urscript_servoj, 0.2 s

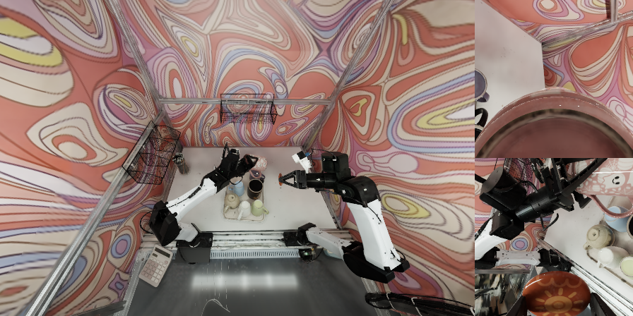R joints 20 60 93 -74 -44 29, 158 -128 418, 28 84 -46, 34 -54 -77, 52. L joints -42 80 67 -5 7 -67, 328 -18 312, 61 -72 -33, -5 -45 89, 87. Camera -121 71 903, 63 -1 -77, -1 -100 1
servoj([0.3464, 1.0409, 1.6230, -1.2836, -0.7643, 0.5058]) # right
rq_move(110) # right
servoj([-0.7293, 1.3992, 1.1685, -0.0913, 0.1258, -1.1779]) # left
rq_move(15) # left

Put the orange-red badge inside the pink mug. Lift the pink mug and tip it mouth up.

servoj([0.3908, 1.0584, 1.6886, -1.2078, -0.8211, 0.5848]) # right
rq_move(225) # right
servoj([-0.7498, 1.3100, 1.0037, 0.2428, 0.1923, -1.3054]) # left
rq_move(130) # left
